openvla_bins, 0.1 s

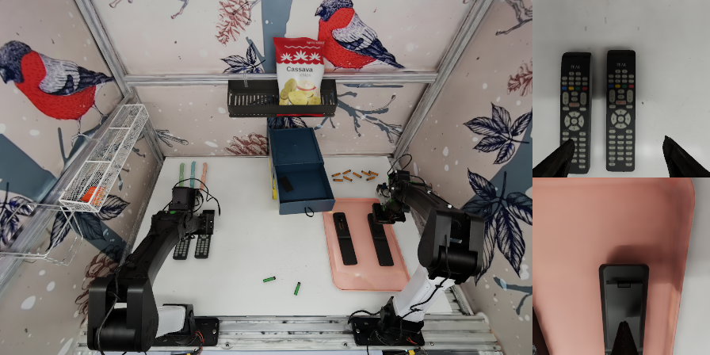R 430 166 931, 1 52 85, 100 4 -3, 0. L -238 167 866, 0 23 97, 100 0 0, 80. Camera 880, -1 -64 -77

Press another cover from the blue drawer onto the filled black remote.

128 128 128 128 128 128 0 128 128 128 128 128 128 212
